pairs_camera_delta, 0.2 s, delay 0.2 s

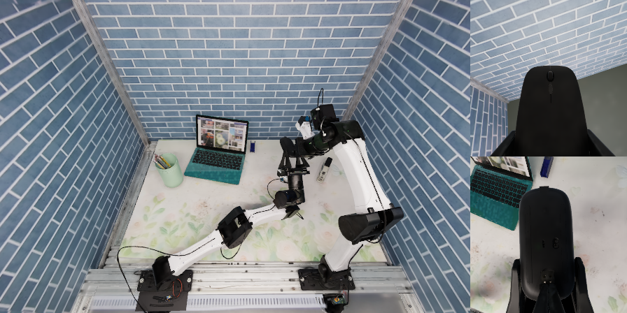R 239 -16 777, -27 22 94, 96 -2 28, 0. L 229 -12 807, -7 -99 14, -95 3 -30, 57. Camera 892, 0 -66 -75

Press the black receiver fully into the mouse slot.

R: position x=+3 y=-16 z=-5 rotation rx=+0.7 ry=-1.4 rz=-0.4 | L: position x=+2 y=+1 z=+0 rotation rx=+0.1 ry=-0.3 rz=+0.7 grip=-17
